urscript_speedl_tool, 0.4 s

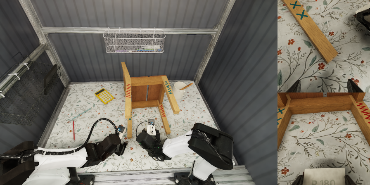R 76 752 388, -4 49 87, 100 2 3, 54. L -86 747 319, 39 65 65, 85 0 -52, 63. Camera 805, 1 73 68, 100 -2 0

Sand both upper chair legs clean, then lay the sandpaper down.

speedl(in_tool([0.117, 0.006, -0.023, 0.01, 0.04, 0.01]), a=5) # right
rq_move(119) # right
speedl(in_tool([0.011, 0.023, 0.021, 0.23, 0.00, -0.19]), a=5) # left
rq_move(74) # left
